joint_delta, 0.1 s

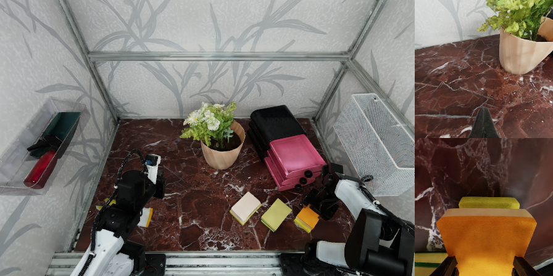R joints -18 75 39 -53 0 27, 182 -362 50, 2 0 -100, -71 -70 -1, 54. L joints -15 36 28 -17 2 0, 264 224 208, 86 -27 -43, -30 -95 1, 0. Camera -131 57 882, 64 0 -77, 0 -100 0

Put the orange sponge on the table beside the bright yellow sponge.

R494528479539495500496
